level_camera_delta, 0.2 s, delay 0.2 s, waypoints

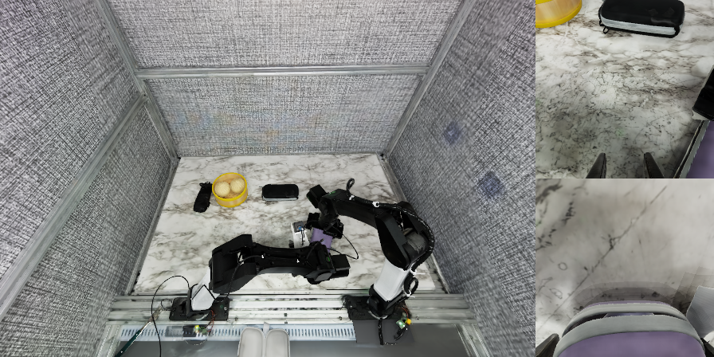R 207 858 415, 1 100 1, 94 -1 -35, 92. L 82 778 340, -22 59 78, 97 2 26, 26. Camera 885, -2 77 64, 100 2 0

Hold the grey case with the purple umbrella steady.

R500503497498500502501 L500500500500499500501
